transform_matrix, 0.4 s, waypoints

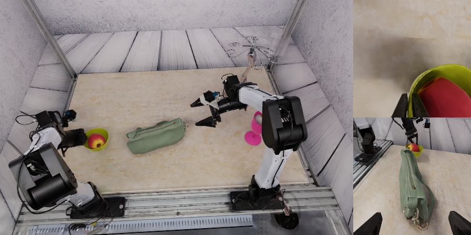R 312 -92 177, -10 95 -30, 99 14 8, 82. L 278 395 84, 47 -15 -87, 3 -98 18, 4. Camera -186 -5 892, 56 -1 -83, -4 -100 -2
right matrix: -0.119 0.987 -0.104 0.312 0.292 0.135 0.947 -0.092 0.949 0.083 -0.304 0.177; gripper: 0.082
left matrix: 0.881 0.029 0.472 0.278 0.112 -0.983 -0.148 0.395 0.460 0.183 -0.869 0.084; gripper: 0.004

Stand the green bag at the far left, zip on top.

right matrix: -0.163 0.974 -0.158 0.322 0.316 0.203 0.927 -0.085 0.935 0.101 -0.341 0.151; gripper: 0.086
left matrix: 0.855 -0.026 0.518 0.263 0.069 -0.984 -0.164 0.392 0.514 0.176 -0.840 0.100; gripper: 0.000
